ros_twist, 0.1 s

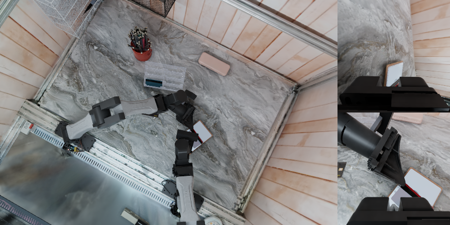R 243 -187 21, 69 18 -70, 27 -96 2, 0. L 307 -187 22, -4 -89 -45, -20 -44 88, 8. Camera 188 -124 1182, 12 6 -99, 47 -88 0

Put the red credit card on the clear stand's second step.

right_twist: {linear: {x: -0.003, y: 0.005, z: 0.000}, angular: {x: 0.00, y: 0.00, z: 0.00}}
right_gripper: {position: 0.000}
left_twist: {linear: {x: -0.015, y: -0.023, z: 0.002}, angular: {x: 0.00, y: -0.05, z: -0.06}}
left_gripper: {position: 0.008}
